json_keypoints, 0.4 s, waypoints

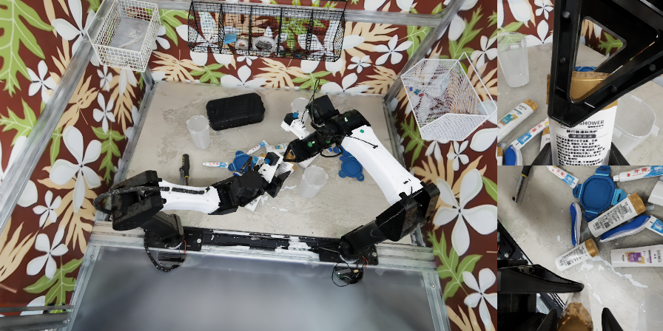R 244 -67 223, 0 55 -84, 60 -67 -44, 35. L 216 -54 185, 67 -71 -22, -69 -71 14, 40. Camera -178 43 944, 47 2 -88, 7 -100 2
{"right": {"points": [243.2, -132.6, 323.6, 227.1, -48.4, 235.2, 260.0, -85.6, 211.0]}, "left": {"points": [135.7, 30.4, 211.0, 195.6, -75.5, 189.1, 237.2, -33.3, 180.6]}}

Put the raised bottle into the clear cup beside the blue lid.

{"right": {"points": [237.6, -134.4, 324.7, 227.4, -55.5, 232.8, 250.9, -81.8, 215.9]}, "left": {"points": [135.7, 30.4, 211.0, 197.1, -74.0, 188.9, 235.8, -34.8, 180.9]}}
